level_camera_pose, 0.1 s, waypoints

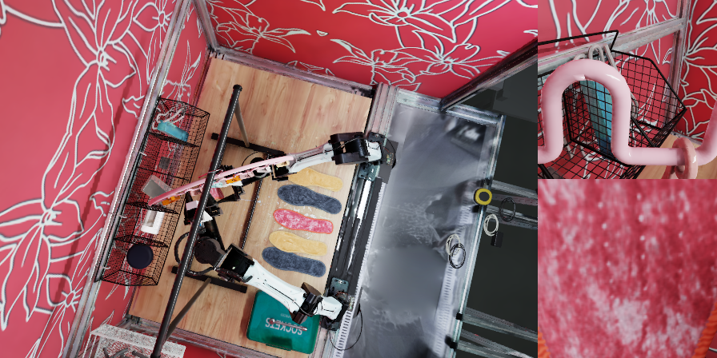R -183 1099 68, -92 4 -40, -40 4 92, 82. L -208 914 57, -30 2 95, 95 -1 30, 41. Camera 1314, 0 100 10, 100 0 0
R454775267408504460460504592082 L448729264470502595595499530041

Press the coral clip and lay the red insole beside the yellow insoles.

R454774266409503459459504591080 L448729264469502595595499531040
